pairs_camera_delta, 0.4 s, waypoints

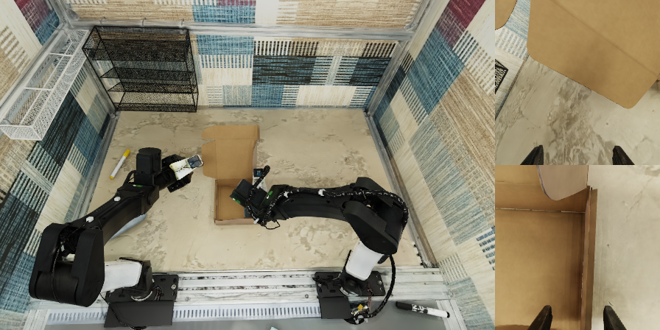R 34 129 917, -6 4 100, 100 -4 6, 40. L -204 5 901, 37 -29 88, 45 89 10, 51. Camera 882, 3 -57 -82

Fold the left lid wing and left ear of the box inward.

R: position x=+6 y=+5 z=+7 rotation rx=+0.2 ry=+1.6 rz=+0.5 grip=-37 | L: position x=+15 y=-78 z=+13 rotation rx=+22.6 ry=+11.7 rz=+29.5 grip=+1
